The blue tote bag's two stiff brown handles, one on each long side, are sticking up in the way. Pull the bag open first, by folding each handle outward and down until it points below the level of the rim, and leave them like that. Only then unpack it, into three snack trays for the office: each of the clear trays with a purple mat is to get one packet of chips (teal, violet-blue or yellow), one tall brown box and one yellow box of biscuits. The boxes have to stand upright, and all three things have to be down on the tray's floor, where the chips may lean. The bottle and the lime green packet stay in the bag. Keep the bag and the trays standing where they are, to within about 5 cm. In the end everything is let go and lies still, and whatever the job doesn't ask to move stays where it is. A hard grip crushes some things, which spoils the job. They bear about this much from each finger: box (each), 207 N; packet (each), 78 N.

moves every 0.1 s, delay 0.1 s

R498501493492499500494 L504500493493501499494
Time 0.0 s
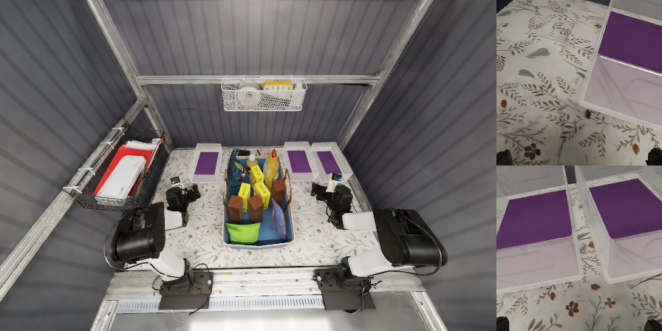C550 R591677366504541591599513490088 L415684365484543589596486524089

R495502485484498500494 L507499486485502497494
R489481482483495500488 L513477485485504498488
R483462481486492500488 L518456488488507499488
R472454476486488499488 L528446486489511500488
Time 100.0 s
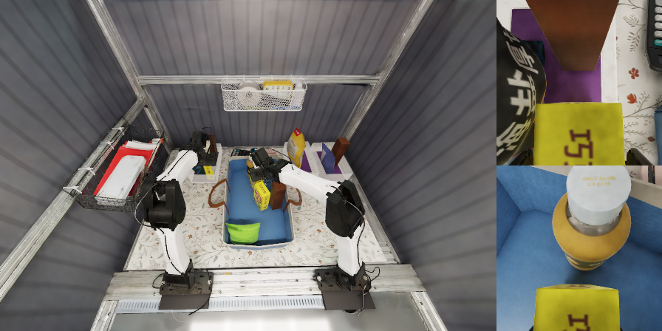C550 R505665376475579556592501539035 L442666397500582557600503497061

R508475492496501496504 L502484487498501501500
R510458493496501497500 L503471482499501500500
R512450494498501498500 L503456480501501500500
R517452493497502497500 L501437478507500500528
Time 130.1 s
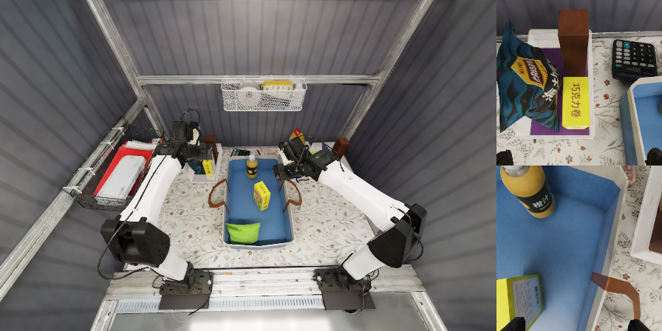C550 R532642357481584551595502532067 L443630380502568573600501497088

R479503475501495501500
R475506470501493500500
R479503475501494501500
R482503479501495501500
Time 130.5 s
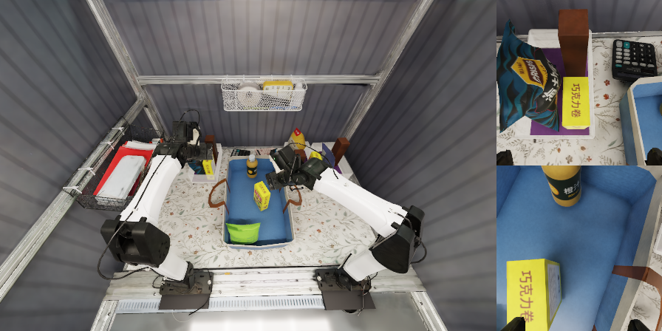C550 R524644350477584549592501540067 L443630380502568573600501497088

R486503482501497501500
R486503483502496501500
R486503482501496501500
R491502486501497501500
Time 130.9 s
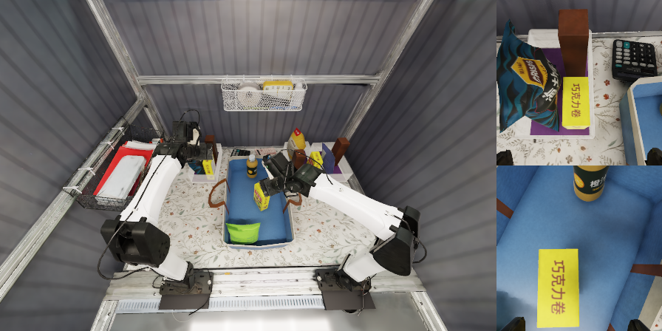C550 R518646345474584548589502545067 L443630380502568573600501497088

R495502491
R498505494501499500500
R499507494
R499507495500499499500
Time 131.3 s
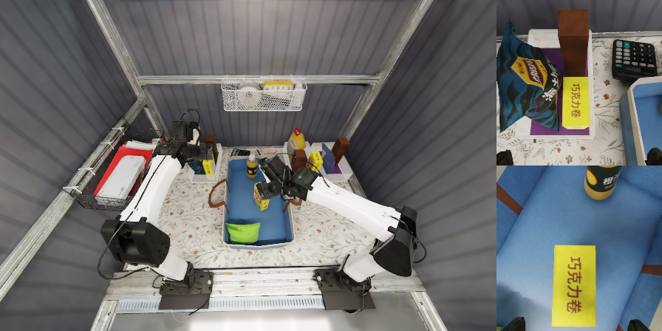C550 R515648343473583548589502546067 L443630380502568573600501497088

R498508494
R498510494
R499511495
R501509495
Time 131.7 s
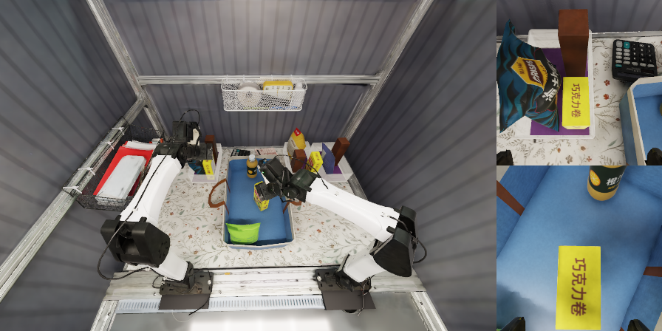C550 R514649342472583549588502547067 L443630380502568573600501497088

R501506496
R501506496
R502506496
R502507496
R502506496
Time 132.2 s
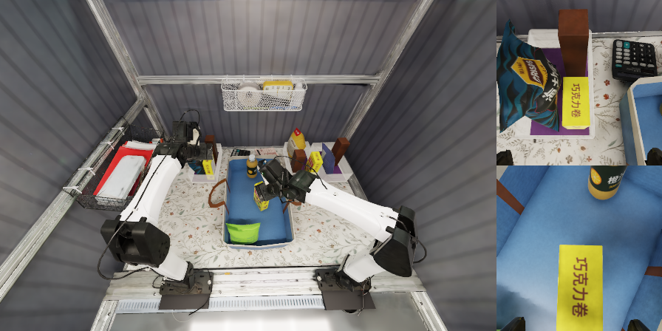C550 R514650342473583549588502547067 L443630380502568573600501497088

R501503497
hold
hold
hold
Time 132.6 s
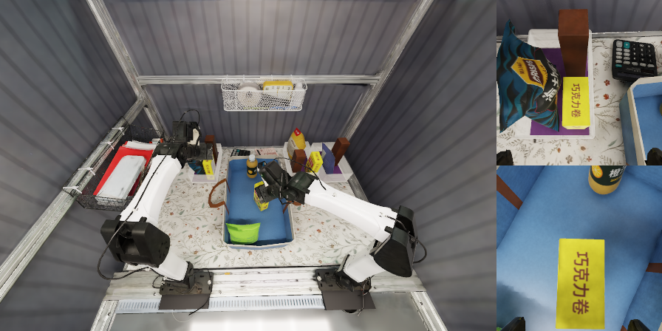C550 R514651341473584548588501547067 L443630380502568573600501497088

hold
R499505505
R497512511501500501500
R495521515
R494528516
R495525514
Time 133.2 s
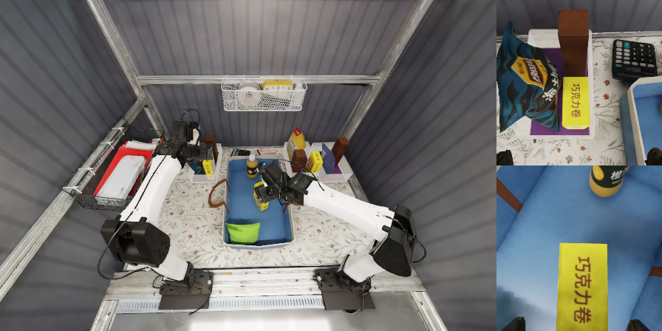C550 R513654343473583549588502547067 L443630380502568573600501497088

R495522513499500500500
R494517512
R495517511
R497518509
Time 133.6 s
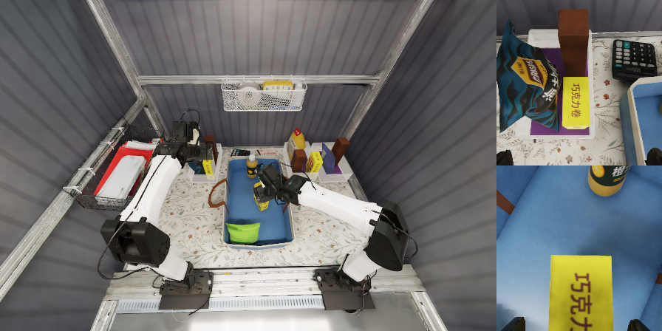C550 R512660346473583549589502546067 L443630380502568573600501497088

R498517507
R498516506
R498516506498498499500
R498516506
